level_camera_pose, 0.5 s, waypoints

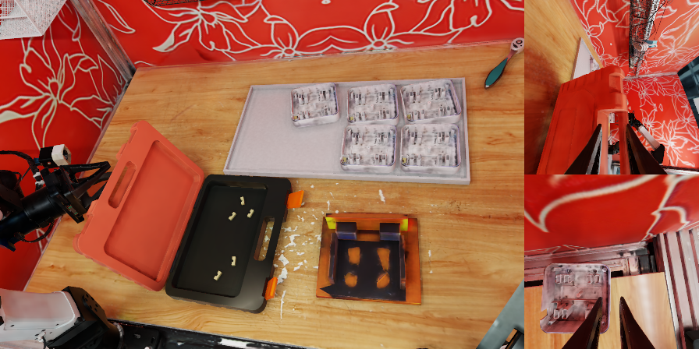R 359 625 196, 46 87 -17, -33 -1 -95, 24. L -423 510 434, 83 13 54, 19 -98 -5, 32. Camera 705, -21 79 58, 97 26 0
R590656299546587483467499405024 L394628358583513554519402495032

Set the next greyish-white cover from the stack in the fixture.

R591663299546587483468499405024 L394628358583513555519402495032
